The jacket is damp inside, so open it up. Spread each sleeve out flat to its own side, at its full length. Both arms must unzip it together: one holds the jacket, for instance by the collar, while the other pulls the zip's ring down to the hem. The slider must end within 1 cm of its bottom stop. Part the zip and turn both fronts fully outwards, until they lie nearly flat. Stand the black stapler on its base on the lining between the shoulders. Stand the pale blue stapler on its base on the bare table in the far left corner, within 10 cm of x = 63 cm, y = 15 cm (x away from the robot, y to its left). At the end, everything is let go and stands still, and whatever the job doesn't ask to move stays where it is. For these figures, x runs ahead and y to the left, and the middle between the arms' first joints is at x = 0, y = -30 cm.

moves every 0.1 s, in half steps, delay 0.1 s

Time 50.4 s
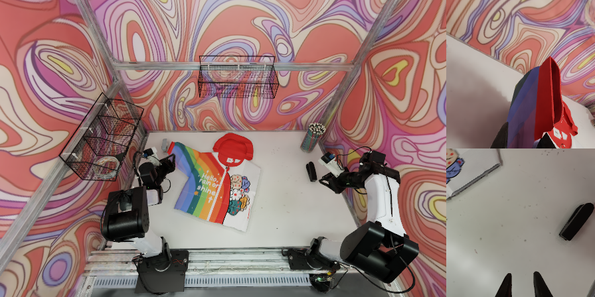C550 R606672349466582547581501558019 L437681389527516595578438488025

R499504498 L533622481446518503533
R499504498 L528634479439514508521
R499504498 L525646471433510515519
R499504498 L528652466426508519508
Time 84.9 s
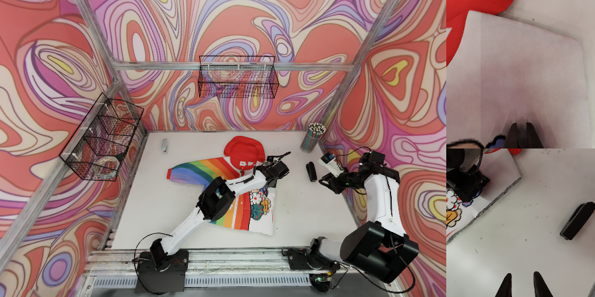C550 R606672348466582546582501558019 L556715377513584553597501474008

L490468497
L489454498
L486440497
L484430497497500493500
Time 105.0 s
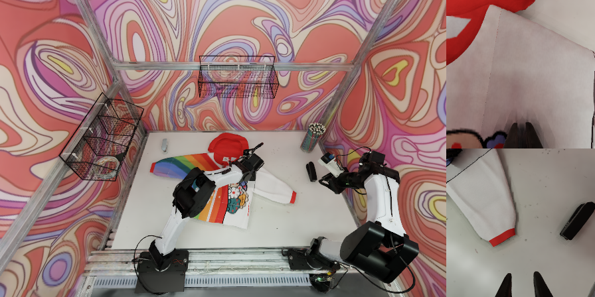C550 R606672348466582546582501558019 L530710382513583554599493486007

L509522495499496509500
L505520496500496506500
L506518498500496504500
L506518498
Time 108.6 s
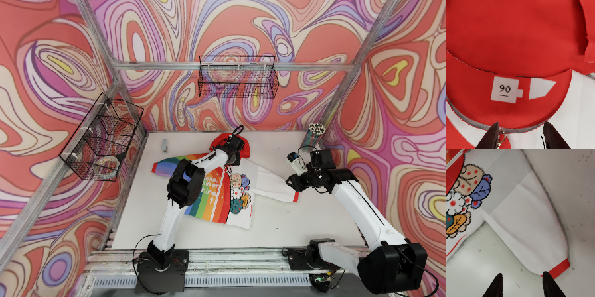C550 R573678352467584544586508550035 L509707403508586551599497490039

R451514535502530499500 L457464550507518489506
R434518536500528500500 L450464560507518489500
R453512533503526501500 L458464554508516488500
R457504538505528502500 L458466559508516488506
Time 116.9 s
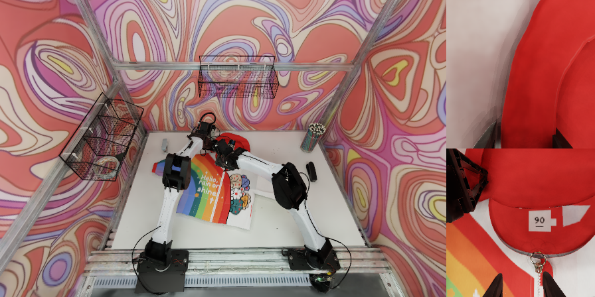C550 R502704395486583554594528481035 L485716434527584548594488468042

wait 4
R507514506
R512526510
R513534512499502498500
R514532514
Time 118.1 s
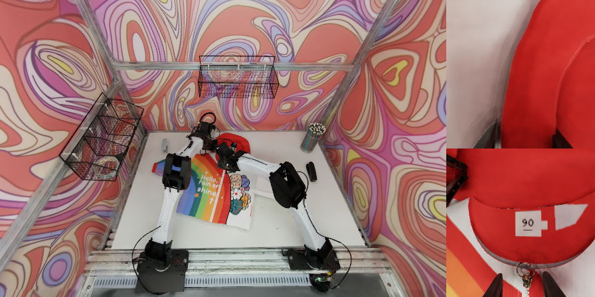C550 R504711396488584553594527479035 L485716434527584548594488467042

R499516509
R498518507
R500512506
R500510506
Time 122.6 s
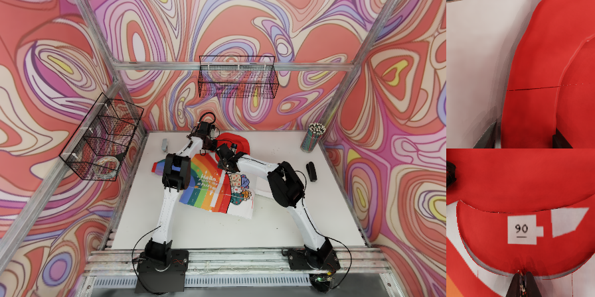C550 R505715398489583554594526478005 L485716434527583548594489467042

R491480469
R491480465
R492480467
R491480471496496500500 L501498504
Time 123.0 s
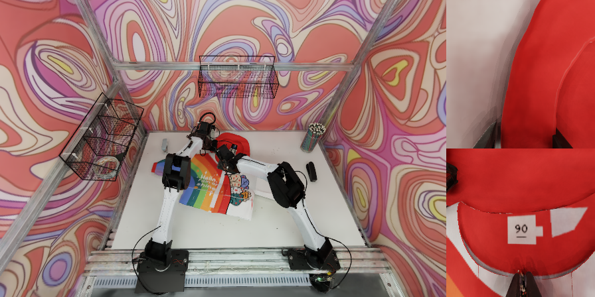C550 R505715397490582556593527477005 L485716434527584547594488467042

R492480473494494500500 L501498504
R492480473494494500500 L501498504
R491480471494494500500 L501498504
R492480473494494500500 L501498504
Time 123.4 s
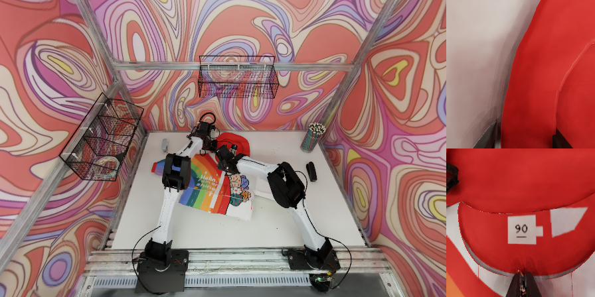C550 R505715397490582556593527477005 L485716433527584547594488467042

R492480473494494500505 L501498504
R495484476496496500500 L498498505
R500492483 L496498506
R507502495 L492498507
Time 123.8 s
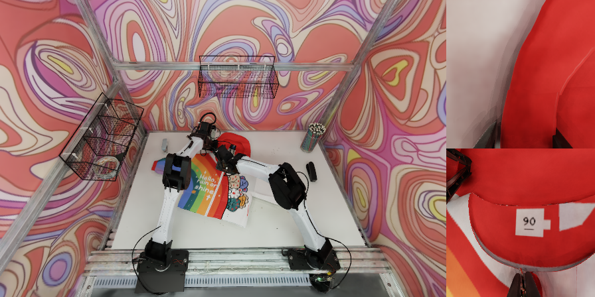C550 R503712394487583555594528479003 L486716433528584547593487467042

R515508505499502496505 L488498509
R519508510 L488498509
R518506513501504497500 L491498505
R517506511 L493500505
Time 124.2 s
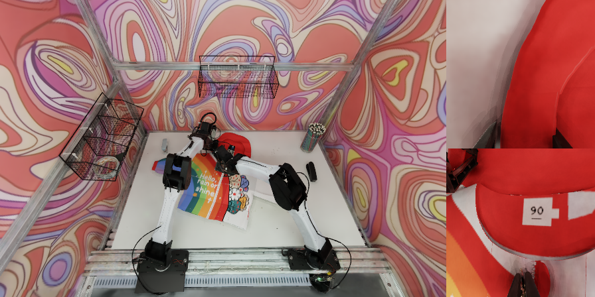C550 R502711392486584553594528480003 L487716433529584547593486467042

R512506510 L495500504
R507502508 L494500502
R500498506 L496502501
R500498504
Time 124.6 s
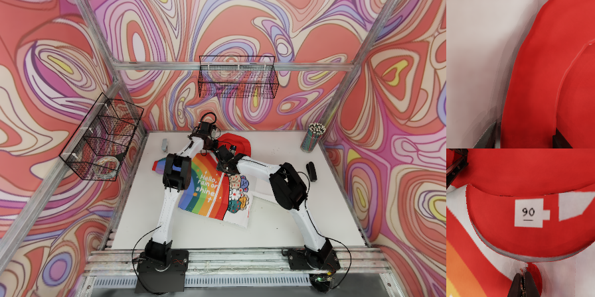C550 R504712393487584553594527479003 L487716434528583548594487467042

R500498504
R500500504
R501500504
L497504499
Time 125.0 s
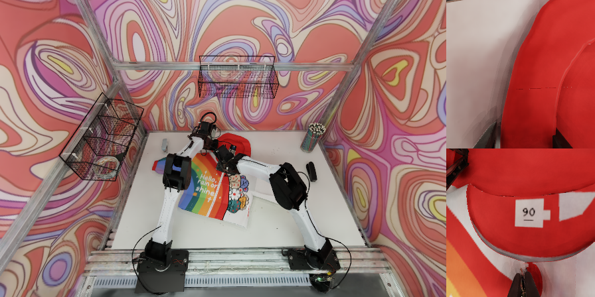C550 R503712393487584553594528479003 L487715434528583548594488467042

L497504497
L497506497
L499506496
L499506496
R497500480 L499506496
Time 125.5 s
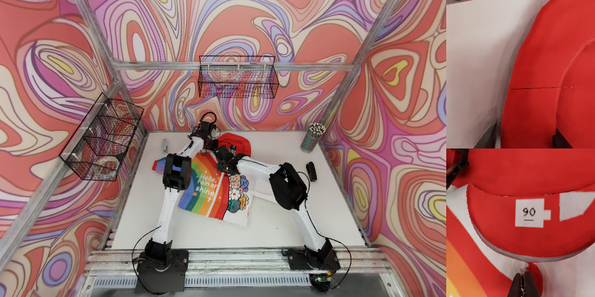C550 R503712393487584553594528479003 L487715434528583548594488467042

R491502459501500502500 L499506496
R487500438 L497504497
R480502424499498503500 L497502497
R476504415
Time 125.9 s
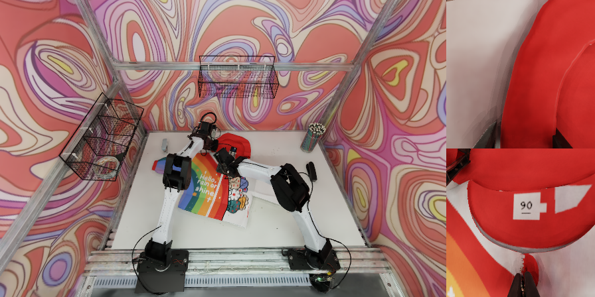C550 R503712389486582556593529480003 L486716434528583548594488467042

R474504409497498503500
R475504407
R478502403
R480502403
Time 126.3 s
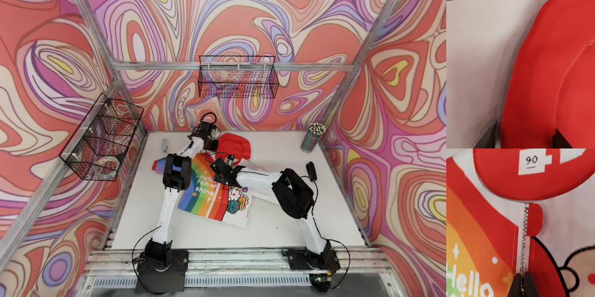C550 R499712376484582556594530482003 L486716434528583548593488467042

R481502400
R482502402
R484502401
R485502399496504500500
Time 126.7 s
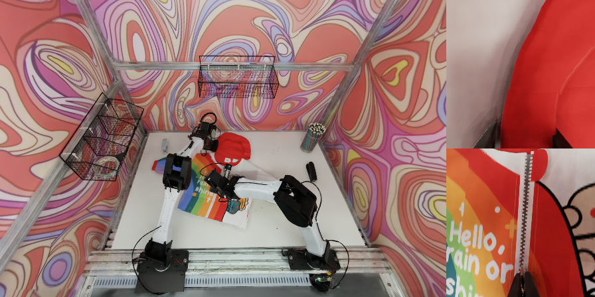C550 R495712362483581556593531483003 L486716434528584547593488467042

R486502396493504498500
R488502395493504498500
R491504397494504496500
R494506400494504496500
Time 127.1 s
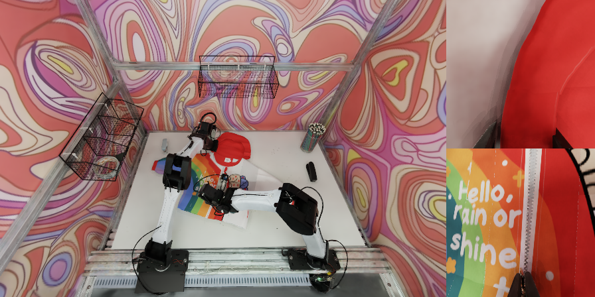C550 R490711348482580556593533483003 L486716434528583548594487467042

R498504409496504495500
R503504428496504495500
R505502440496506495500
R508508448493504494500
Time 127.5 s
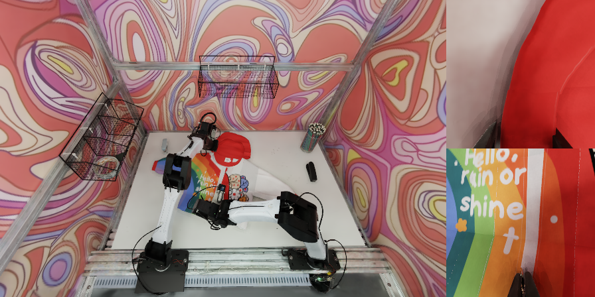C550 R487711336481580557593534484003 L486716434528583548594487467042

R509510450493504494500
R509512452491502493500
R510516453491502493500
R510518453488502492500
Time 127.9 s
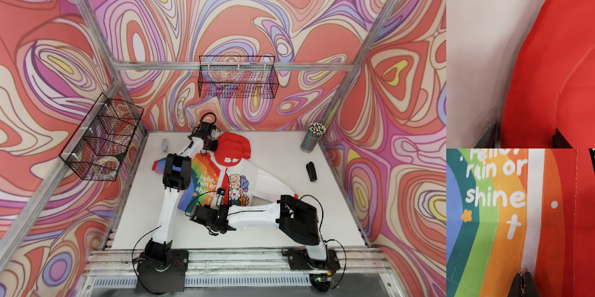C550 R486710332481578559592535483002 L486716434528583548594487467042

R510518453488502492500
R512520453488500490500
R512520453488500490500
R513522456488500490500
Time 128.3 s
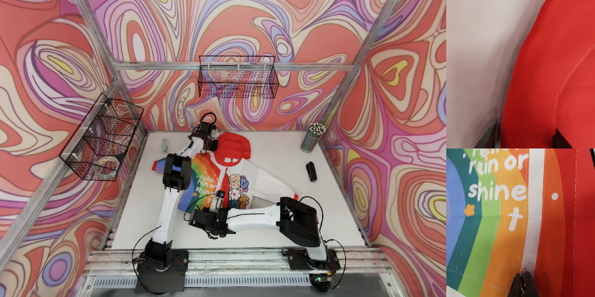C550 R485709329481577560592536483002 L486716434528583548594487467042

R514522463488500490500
R516522468486502490500
R517524470485502489500
R517522470485502489500
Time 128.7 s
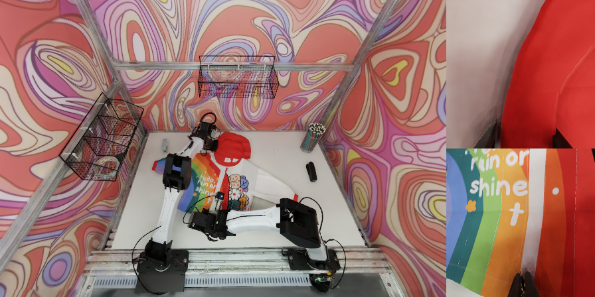C550 R485709328480577561592536484002 L486716434528583548594487467042

R517524470485500489500
R517526472487498488500
R519528476489498489500
R518526478489498489500
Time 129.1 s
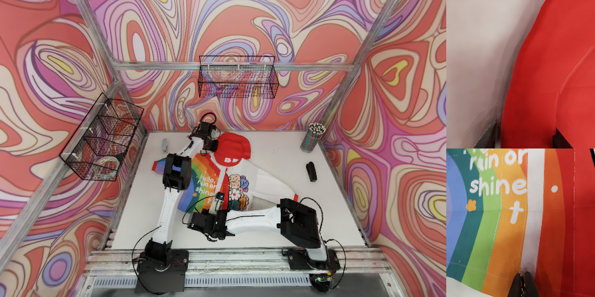C550 R485708327481578560591536482003 L486716433528584547594487467042

R514524482490498491500 L501498504
R513522484492498490500 L502498506
R510520488493498492500 L503498507
R508518488493498494500 L501498508
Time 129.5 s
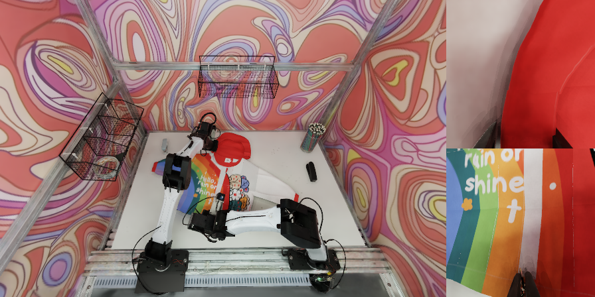C550 R486709326483579558592534481003 L486716433528584546594487467042

R505516490494498496500 L501498508
R505514490 L501498508
R505514490 L501498508
R505514490 L501498508
R505514490 L501498508
R503514490 L501498508
R503514490 L501498508
R503512490 L501498508
R503514490 L501498508
R503514490 L501498508
R503512490 L501498508
R502514495496498500500 L501498508
R499514498497498503500 L501496508
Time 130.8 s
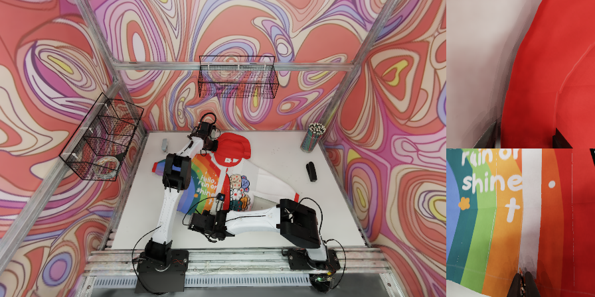C550 R487710326484580558593533481003 L486716433528584546594487467042

R499514498498498505500 L501496508504500499515
R499514498499498509500 L501496508504500499515
R498510501500498511500 L501468502502498499510
R495498515506502515500 L497450486496496500500
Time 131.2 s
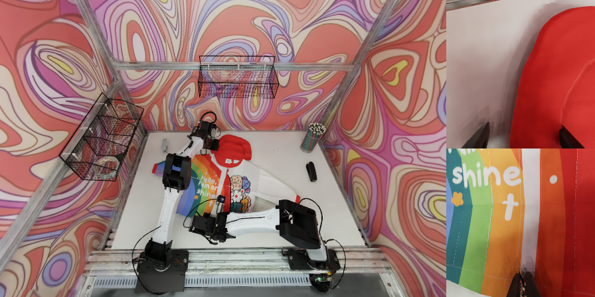C550 R487712324483582555593531482004 L487714435529582549593488465056

R492486524508504516500 L495438476491498499500
R490482531511504517500 L495448436487506501500
R489482532513502518500 L497454401485514501500
R487482535513502518500 L499460389485518501500
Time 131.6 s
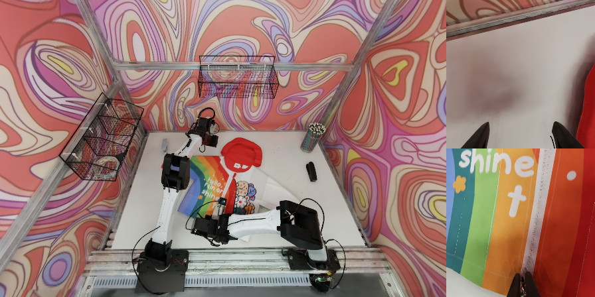C550 R488714321481583552593533481003 L484708435526581553594492466056

R487482535515502518500 L505458393493520498500
R486482535515502516500 L505466395496522495500
R486484535515502518500 L502482382492524497500
R486482535515502516500 L508484409492520497500
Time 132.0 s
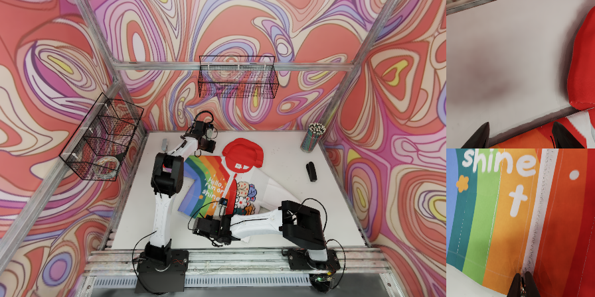C550 R488714321478582552591536482003 L481704422527582550591495459056

R486484535515502516500 L510480413494520496500
R486484535515502516500 L509482405496522495500
R486484535515502518500 L503490377492526495500
R484484532515502516500 L508486403492520495500
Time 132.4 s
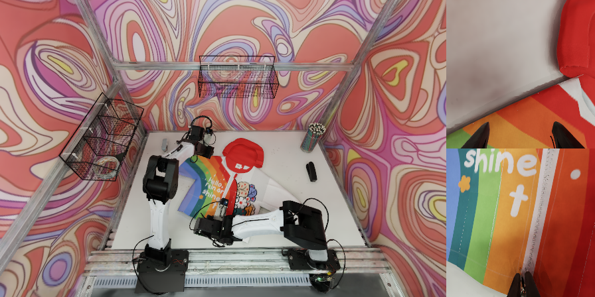C550 R488714321475581553590539482003 L479702412529582549588497452056

R484484532514502514500 L510482407493520494500
R486484531514502514500 L509486400493522494500
R486484531515502516500 L503496373488526496500
R486484531514502514500 L506494397488520496500
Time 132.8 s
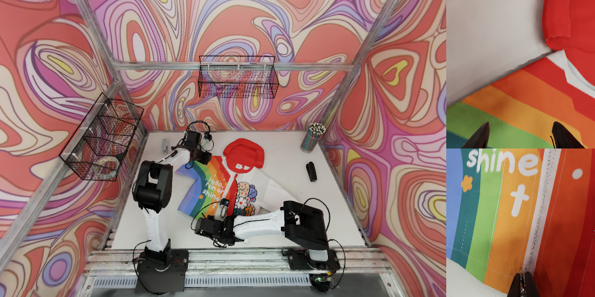C550 R488714321473580553589542482003 L477700401532581548584500445056

R486484531514502514500 L507492401490520495500
R486486531514502514500 L506498391490522495500
R488486530515502516500 L501506367486524497500
R488486530514502514500 L505502393487520494500
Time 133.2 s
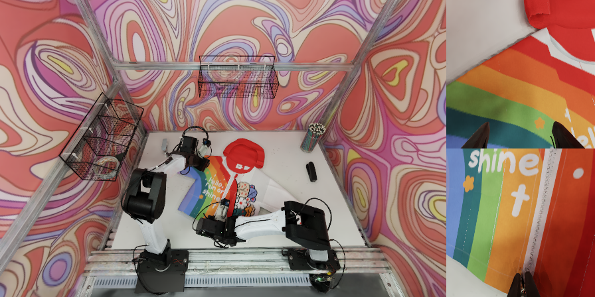C550 R488714321471579554588544483003 L475698391534581547579502439056

R488486530513502512500 L508498397487522494500
R488486530512504510500 L506506386488522496500
R488486530512504508500 L502514364484526497500
R490486530512504508500 L508512358484526497494
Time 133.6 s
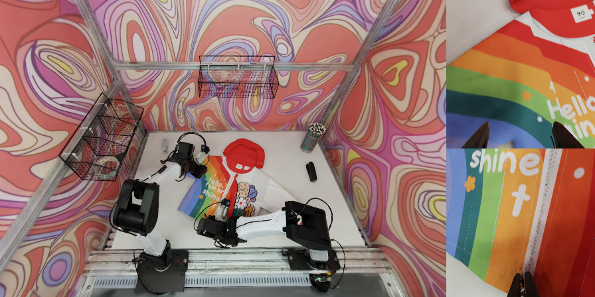C550 R488714321469578554587546483003 L473696381537581546574505433056

R490486530514502508500 L513514360483528496494
R490486530512504508500 L516524357481528494500
R490488525511504507500 L523536352477530496488
R493488522508504505500 L529542350477530496494
